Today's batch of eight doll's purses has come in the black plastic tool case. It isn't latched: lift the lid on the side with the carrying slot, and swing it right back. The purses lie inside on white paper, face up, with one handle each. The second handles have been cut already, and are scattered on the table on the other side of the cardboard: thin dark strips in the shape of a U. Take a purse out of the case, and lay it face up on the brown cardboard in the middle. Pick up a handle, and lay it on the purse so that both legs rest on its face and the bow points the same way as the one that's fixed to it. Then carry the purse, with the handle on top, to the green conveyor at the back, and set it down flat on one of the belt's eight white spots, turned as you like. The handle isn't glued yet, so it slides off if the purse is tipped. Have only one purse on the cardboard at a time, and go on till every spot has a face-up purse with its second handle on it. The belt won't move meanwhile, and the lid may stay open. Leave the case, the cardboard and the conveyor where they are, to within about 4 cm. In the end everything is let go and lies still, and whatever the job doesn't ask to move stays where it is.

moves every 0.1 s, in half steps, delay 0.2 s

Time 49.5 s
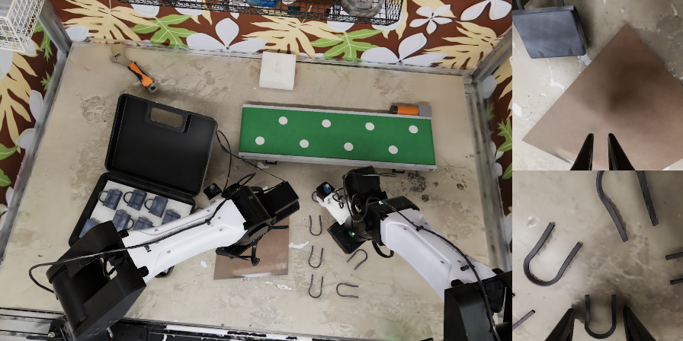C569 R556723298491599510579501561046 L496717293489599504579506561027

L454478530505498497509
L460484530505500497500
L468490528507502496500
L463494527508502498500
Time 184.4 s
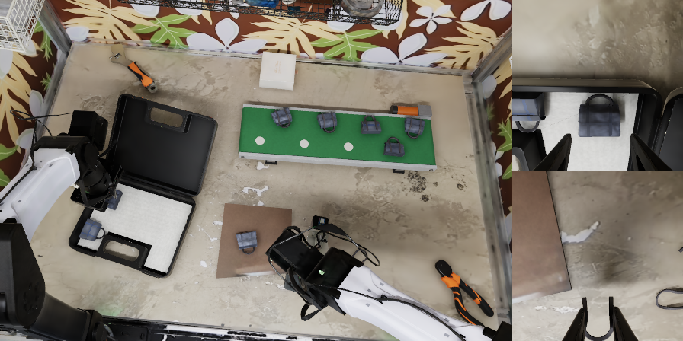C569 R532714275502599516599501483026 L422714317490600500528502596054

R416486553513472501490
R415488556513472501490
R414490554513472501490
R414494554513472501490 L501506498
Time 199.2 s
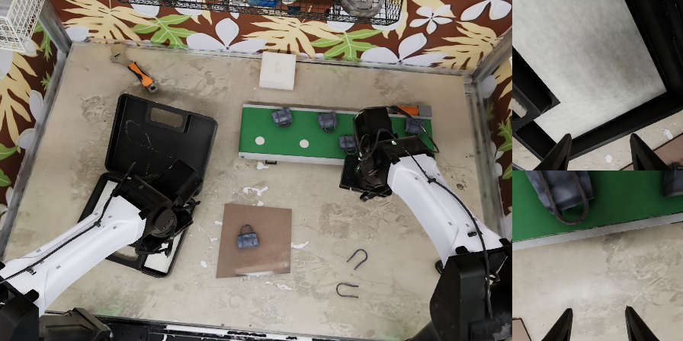C569 R562706321503598517597501474048 L457711296491599505574504567054

R503508427503540497500 L413492498500470498500
R503510427503540497500 L413494496500472500500
R503510427503542497500 L414494494500474498500
R505512427503542497500 L416494494500474498500
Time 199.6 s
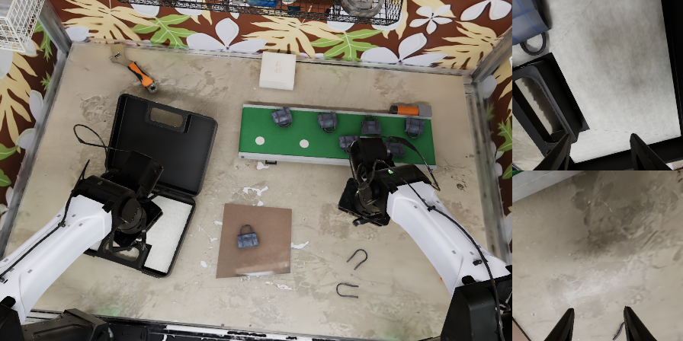C569 R562710308506599514590501456047 L442711298490599504559503581054

R505512427503542497500 L415494496500474498500
R507514426503542497500 L419500495500474498500
R506514433503538497500 L427506495500478498500
R507508451503530497500 L450506496501486498500
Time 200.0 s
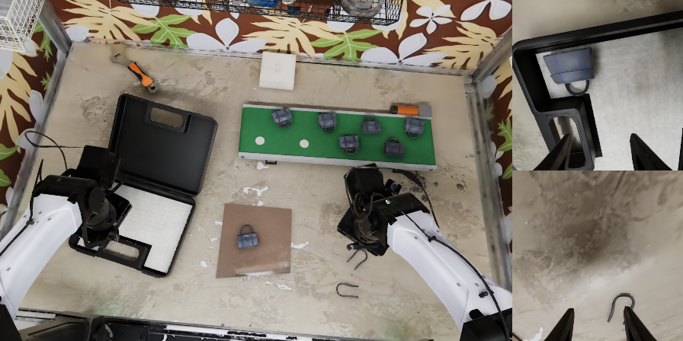C569 R562713294507599510580500440047 L427711298489599501542503591054

R505512470503524497500 L461510499501490498500
R504514485505518495500 L467514502501492498500
R505518486503512495500 L467518502501490498500
R505516488503508495500 L474516502501492498500
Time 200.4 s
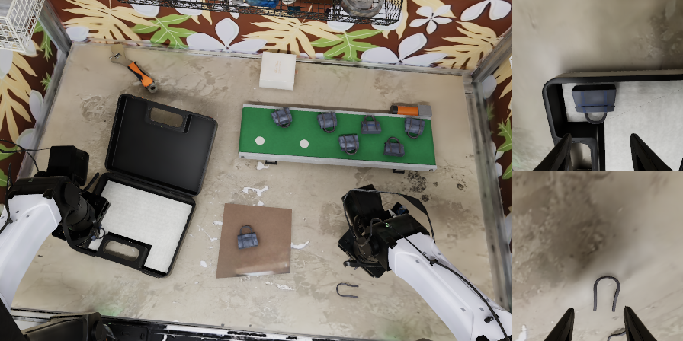C569 R562716286508599509571501429047 L417712298489599500532504595054

R507508494505506495500 L482510502
R506508499505504495500 L492504502
R504510501505502495500
R504512501503500495500
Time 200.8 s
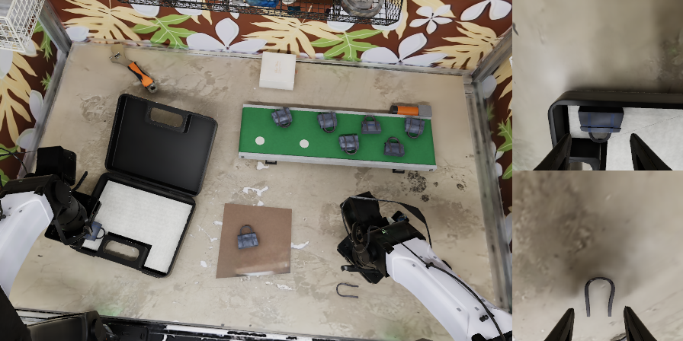C569 R563720284508599508567501426047 L413714298489599499527504596054

R504514501502500493500
R504518501501500494500
R506516499501500494500
R507512496498500492500
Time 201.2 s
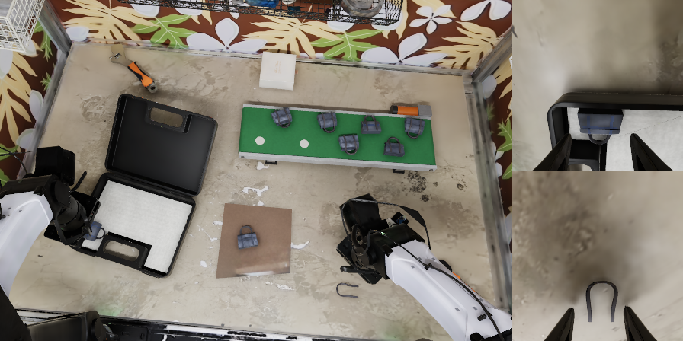C569 R562721284507599510567502426047 L413714298489599499527504596054

R505506497501500494500
R505504497500498492500
R507504496498498492500
R507502496498498492500
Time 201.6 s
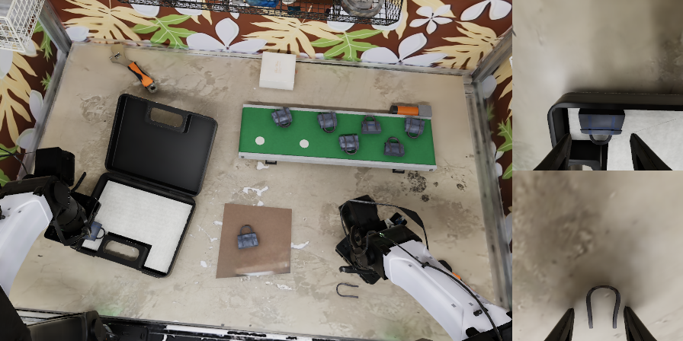C569 R562723285507599510567503425047 L413715298490599499528504596054

R509502496498500492500
R507500496
R505500497
R503500495
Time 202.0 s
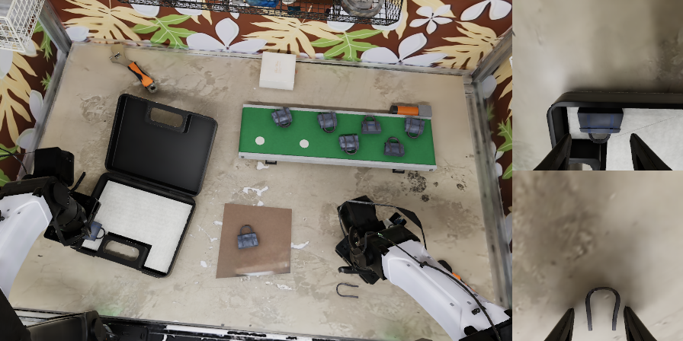C569 R562723285509599510567502426047 L413714298490600500528503596054

R503500495
hold
hold
hold
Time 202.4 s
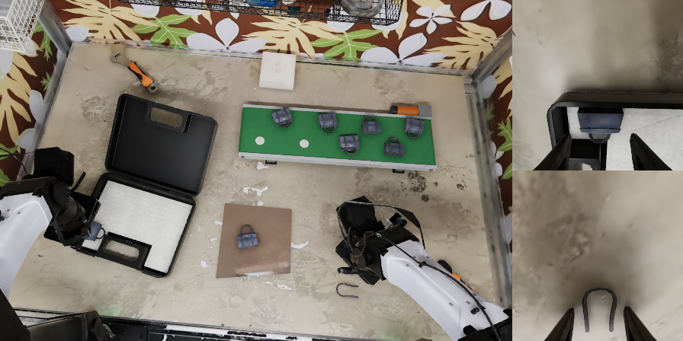C569 R563723284511599510567500426047 L413714298490600500528503596054

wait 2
R499500502500500502493
R499502502500500502493
R499502502500500502486
R498502500500500502486
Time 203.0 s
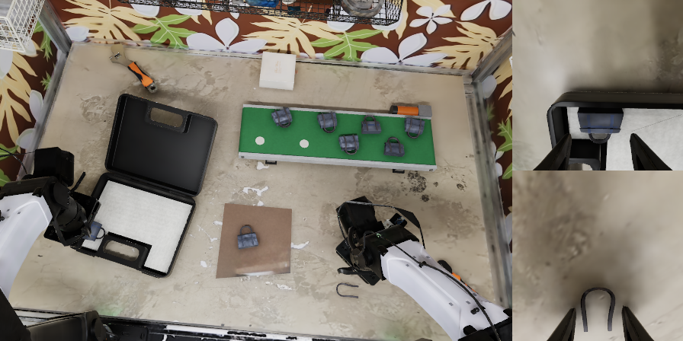C569 R563723284511599510567500426042 L413714298490600500528503596054

R498502500500500502486
R498500500500500502489
R498484500500500502486
R498466500500500502493
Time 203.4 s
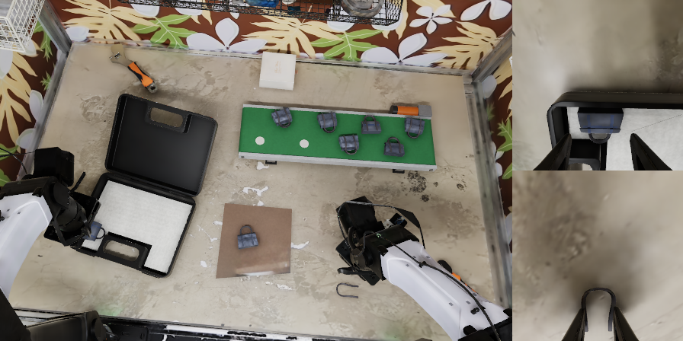C569 R563723284511599510567500426026 L413714298490600500528503596054

R483450504500492502493
R464434513501486504493
R440444517501474506490
R425462512497466505490
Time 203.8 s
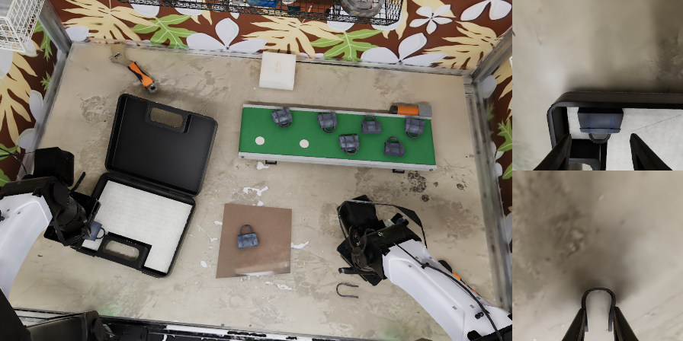C569 R563720284511599509568499426026 L413714298490600500528503596054

R419480505493462506490
R417490506491460504490
R414490510491460504490
R413488513493458506490
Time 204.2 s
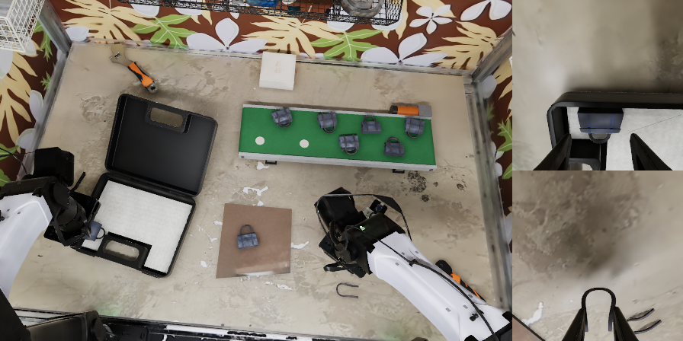C569 R551714286508599510579500439026 L413714298490600500528503596054

R411486515493458506490
R412488511493458506490
R412488511493458506490
R412488509493458504490
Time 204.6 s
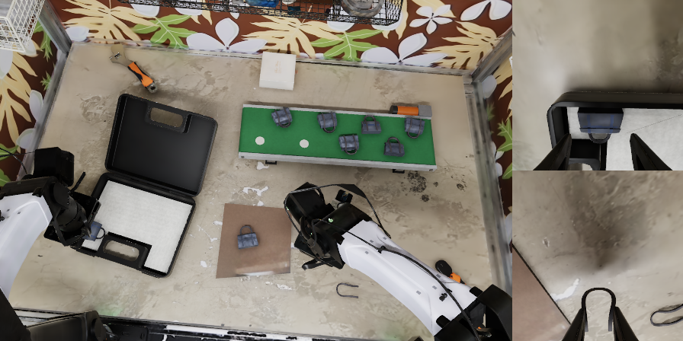C569 R538714289505599509590499456026 L413714298490600500528503596054

R412488509491456504490
R412488509491456504490
R413492507490456502490
R415494504490456502490
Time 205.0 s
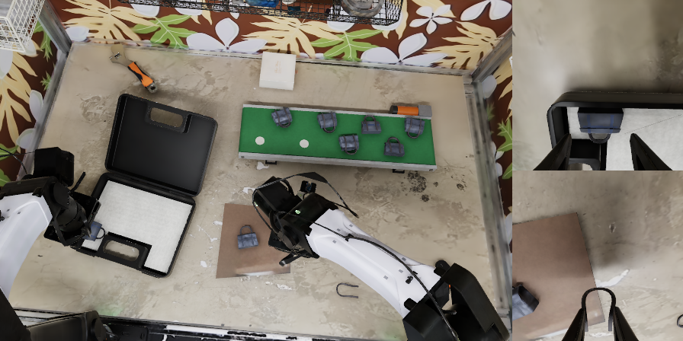C569 R524713292502600507597500475026 L413714298490600500528503596054

R417500504490456500490 L498506500500502500500
R426502501490460500490 L498512500
R444502499492466500490 L498512500500504500500
R454502497492472502490 L499514504
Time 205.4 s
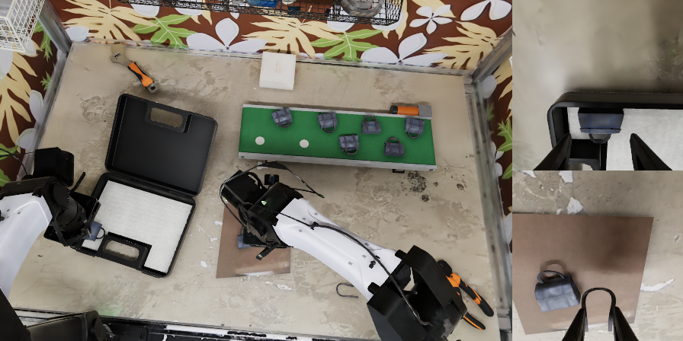C569 R511713294501600504600500496026 L413714298490600500528503596054

R460502495492476502490 L499516504
R460502497492478502490 L499518504
R464502496494480501490 L500518502
R476504494494486501490 L501520504
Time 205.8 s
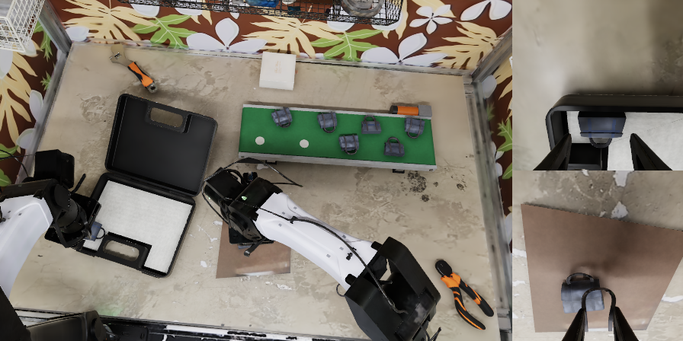C569 R504714295501600502600499509026 L413716298490600501528502596054

R484508494496490501490 L499522504
R488510493496494501490 L500522502
R488512495497494503490 L500524502
R488514495497494503490 L500524502
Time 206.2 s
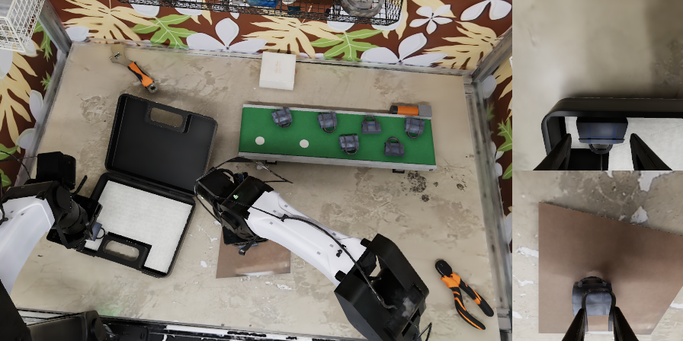C569 R502715295501600501599499513026 L413718298490600501528502596054

R488514495497494503490 L499524504
R490514494497496503490 L499518504
R490512492 L499512504
R490510492 L499508502
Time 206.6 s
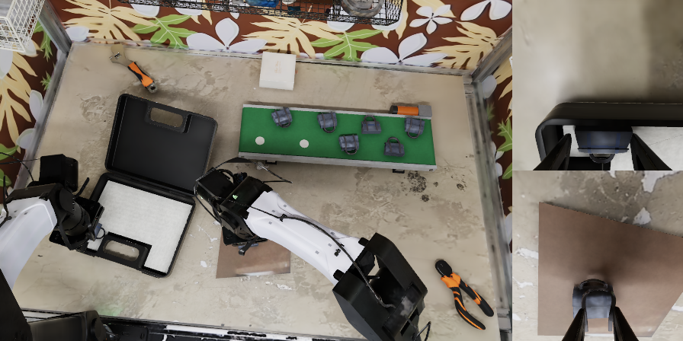C569 R502716295501600501599499514026 L413720298490600500528502596054

R490510492 L500508500
R490510494 L500508500
R492508494 L500504500
R495504495
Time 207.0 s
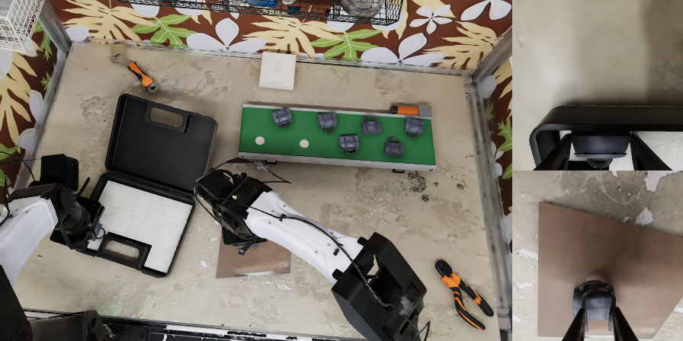C569 R501716295501600501599499514026 L413721298490600501529502596054

R497502497
hold
hold
hold
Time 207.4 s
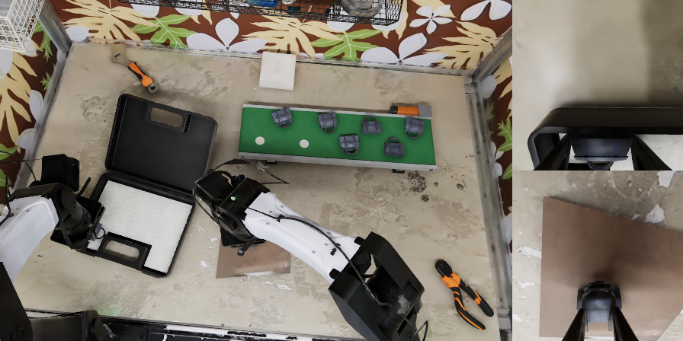C569 R500717294500600500599500515026 L413721298490600500529503596054

hold
R502498500500500500514
hold
R500498502500500500537 L500500500500502500493
R500498502500500500527 L500500500500502500493
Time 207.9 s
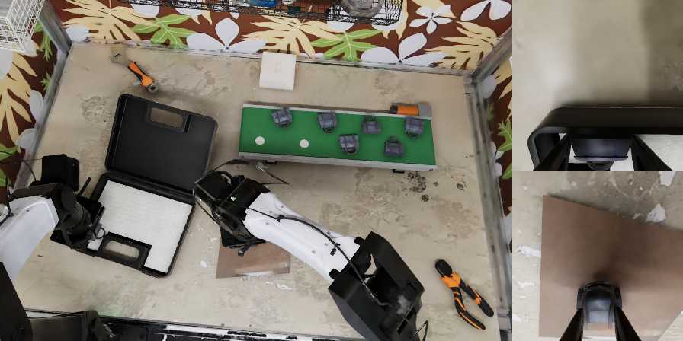C569 R501717294500600499599500516034 L413721298490600500529503596054

R500498502504500501514 L500498500500502500486
R500498500509500502500 L500498500500500500487
R500496500517498502500 L500498500500500500491
R499488502528498506500 L500498500500500500493
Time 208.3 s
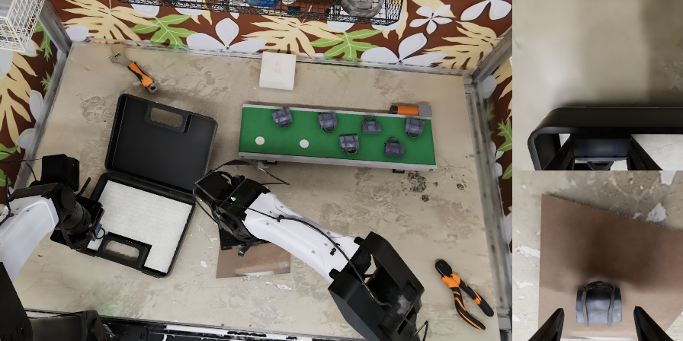C569 R501718294500600499599500516065 L413721298490600500530503595044

R494476510540498511500 L500482500500500500493
R490466519545500514500 L500470500
R484464528541502515500 L500468500
R483472533534504512500 L499462504
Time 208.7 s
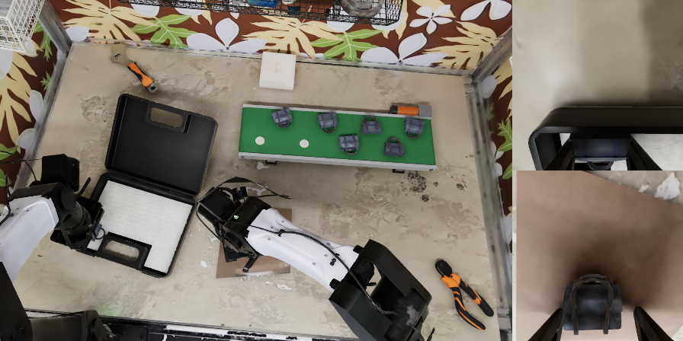C569 R503721290501600506598498520065 L413721298490600499530504595044

R487480530527504510500 L500464502
R492484525523504509500 L500466502
R493482520520504507500 L500468502
R492480518518504508500 L500470502
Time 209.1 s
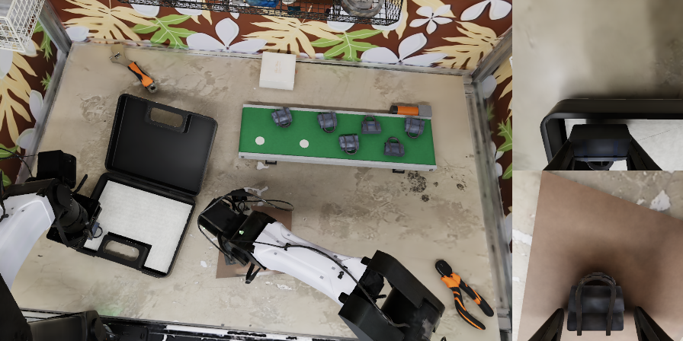C569 R502722291498598517598498521065 L412717298490600499530504595044

R492482518518504508500 L500470502
R494486518518506508500 L500470502
R494486516516506506500 L500476502
R494486516514506505500 L500480502
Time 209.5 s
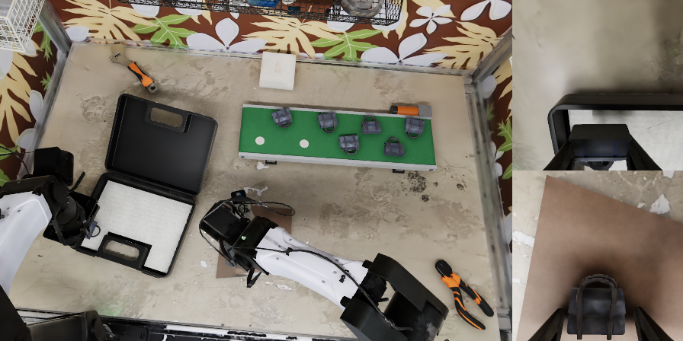C569 R502722291496598521598499522065 L412714298490600499530504595044

R494486516512506505500 L501486504
R497486515509506504500 L501486504
R497486513509504504500 L499486506
R499486513509504502500 L500486508
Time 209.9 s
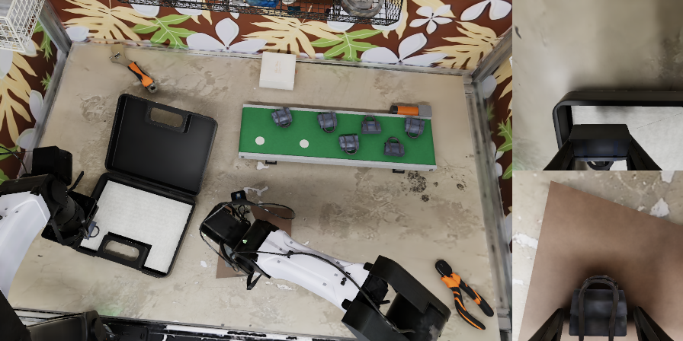C569 R501722292495597524598500521065 L412713297490600498530505595044

R498486511507504502500 L499488506
R500486508505504503500 L501494504
R499488506
R499490504
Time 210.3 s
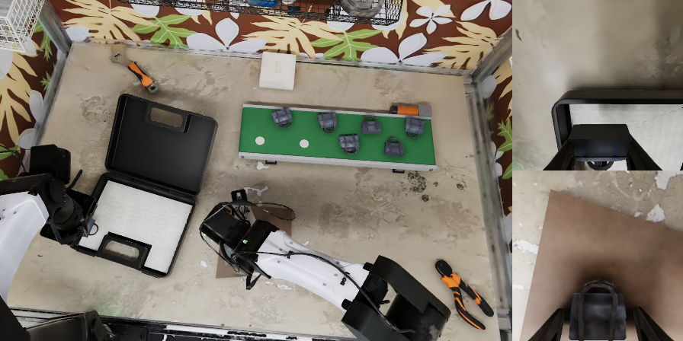C569 R501722293495596526598500520065 L412712298490599500530503595044

R499494502
hold
hold
hold
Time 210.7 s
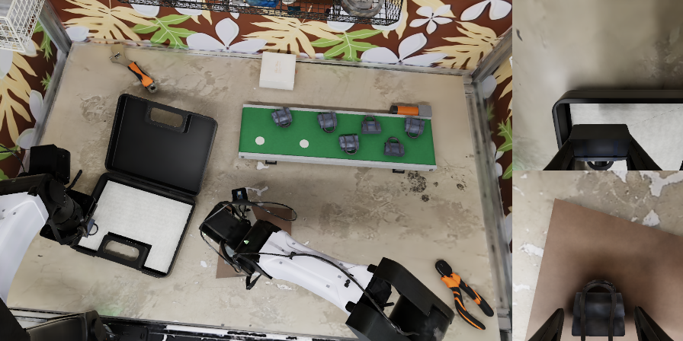C569 R501720293494596528598501519065 L412711298490599500530503595044

R500500500500500500493 L515500501502512500490
R500500500500500500493 L527500500502522500490
R500500500500500500486 L540500496500536500490
R500500500500500500487 L552504494498546500490
R500498500500500500486 L555510489496550499490
R500498500500500500487 L554512485496552499490
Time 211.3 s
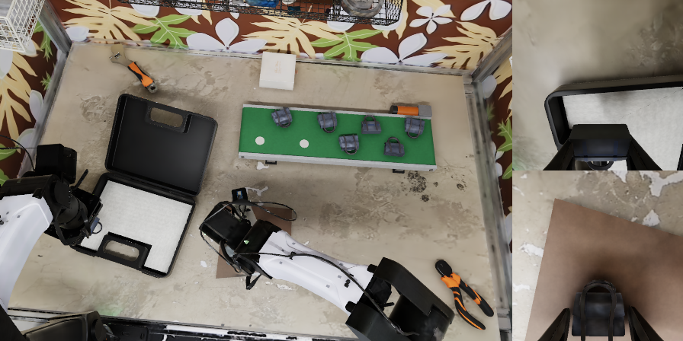C569 R501720293494596528598501519048 L417710300490599504544501590044

R500498500500500500490 L554512485496552499490
R500498500500500500493 L554510487498552500490
R500484502500500500493 L555510489498552500490
R503470503 L555510489498552500490
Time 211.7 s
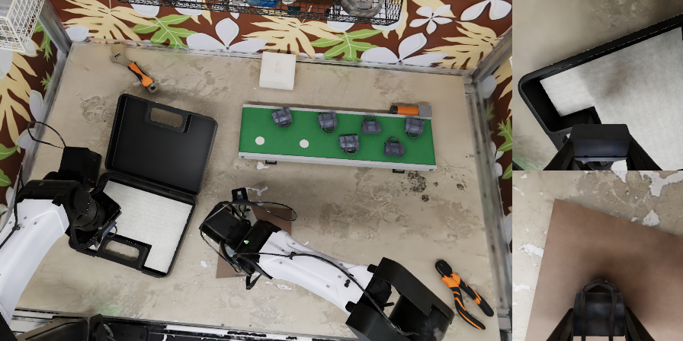C569 R501720293494596528598501519044 L425710299491599505563502577044

R514460523 L553510491498554500490
R521452544500496500490 L553510491498554500490
R532456564 L553510491498554499490
R538464571500492500490 L554510493500554498490
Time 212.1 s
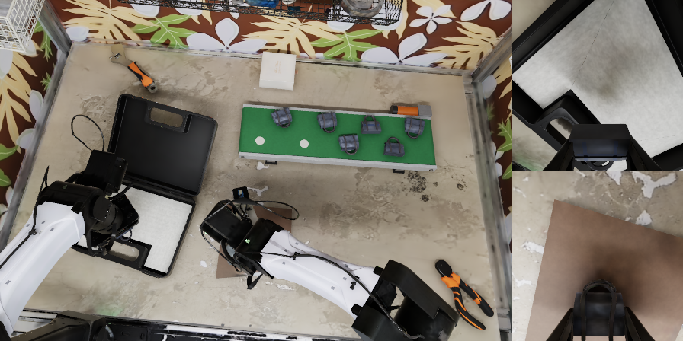C569 R502717294494596528598500519044 L434710298492599507582503557044

R539470567498488500490 L554510495500554498490
R534472566496486501490 L557510497500554500490
R533470568496484501490 L557510499500554500490
R531472569497484503490 L558510500500554500490
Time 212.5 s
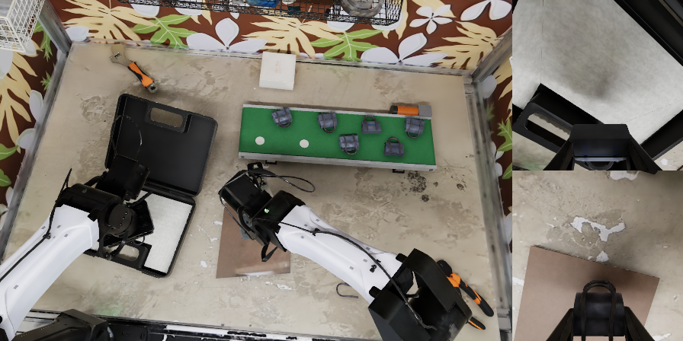C569 R510712306496596529598499517044 L442710296495600508595503532044

R532480566496484501490 L559506506501552498490
R534490564494484499490 L560504508501552498490
R532498564491484498490 L562504508501554498490
R532504566489484498490 L563504505501554498490
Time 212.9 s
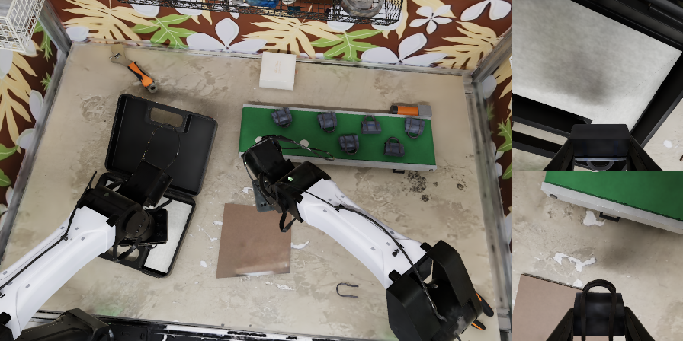C569 R517705319493595531598501520044 L450711295496600508600503505044

R534512564489484498490 L563506505501554498490
R536516563489484498490 L563506505501554498490
R536522565489484498490 L563506505501556498490
R535524568490484500490 L563504505501556498490
